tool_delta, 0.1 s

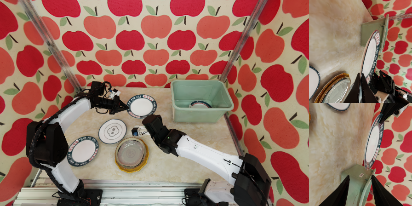R -6 600 374, -18 54 82, -17 -84 52, 50. L -158 610 466, 84 52 17, 52 -85 7, 5. Camera 793, 0 77 63, 100 0 0

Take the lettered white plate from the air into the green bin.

R516513491493510500500 L500500500500500500495
